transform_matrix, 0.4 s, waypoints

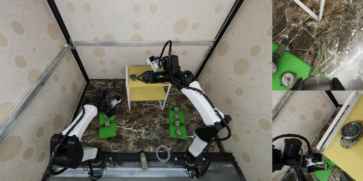R 352 19 421, 34 84 -41, 59 -54 -60, 58. L 284 209 151, 31 -37 -88, -73 -68 3, 39. Camera -119 53 876, 64 0 -77, 0 -100 1
right matrix: 0.732 0.590 0.342 0.352 0.038 -0.536 0.843 0.019 0.681 -0.604 -0.415 0.421; gripper: 0.058
left matrix: 0.613 -0.729 0.306 0.284 -0.629 -0.684 -0.369 0.209 0.478 0.034 -0.878 0.151; gripper: 0.039

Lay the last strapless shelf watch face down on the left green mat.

right matrix: 0.652 0.642 0.403 0.386 0.180 -0.648 0.740 0.023 0.736 -0.410 -0.539 0.399; gripper: 0.064
left matrix: 0.656 -0.739 0.155 0.304 -0.717 -0.674 -0.181 0.258 0.238 0.007 -0.971 0.122; gripper: 0.035
